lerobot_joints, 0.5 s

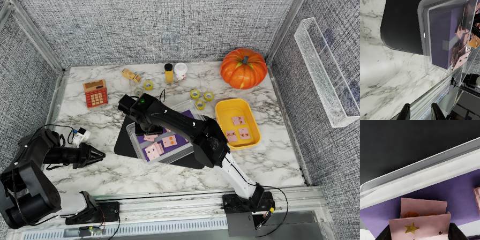R joints 54 136 127 -76 6 51, 299 72 82, 13 0 -99, 3 -100 0, 55. L joints 26 83 46 -73 47 25, 194 266 101, 12 -76 -64, 12 -63 77, 24. Camera -87 -25 889, 47 -3 -88, -6 -100 0
{"right_j1.pos": 53.9, "right_j2.pos": 135.9, "right_j3.pos": 127.2, "right_j4.pos": -76.1, "right_j5.pos": 6.1, "right_j6.pos": 51.5, "right_grip.pos": 59, "left_j1.pos": 26.3, "left_j2.pos": 83.5, "left_j3.pos": 46.0, "left_j4.pos": -72.8, "left_j5.pos": 47.0, "left_j6.pos": 25.5, "left_grip.pos": 26}

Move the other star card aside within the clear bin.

{"right_j1.pos": 53.9, "right_j2.pos": 135.7, "right_j3.pos": 126.2, "right_j4.pos": -75.5, "right_j5.pos": 6.1, "right_j6.pos": 52.0, "right_grip.pos": 54, "left_j1.pos": 26.3, "left_j2.pos": 83.5, "left_j3.pos": 46.0, "left_j4.pos": -72.8, "left_j5.pos": 47.0, "left_j6.pos": 25.5, "left_grip.pos": 27}
